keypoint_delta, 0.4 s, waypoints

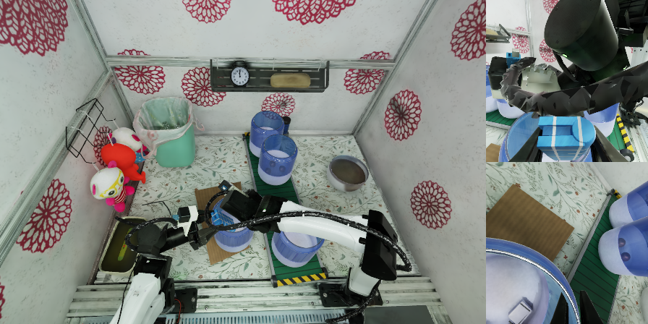R 25 701 391, -12 69 71, 66 -48 58, 10. L -64 644 288, 92 -8 37, 37 -3 -93, 45. Camera 888, 2 78 62, 100 -2 0

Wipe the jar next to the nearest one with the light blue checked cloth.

R501505502510499504498509493 L512509498488508525524509443
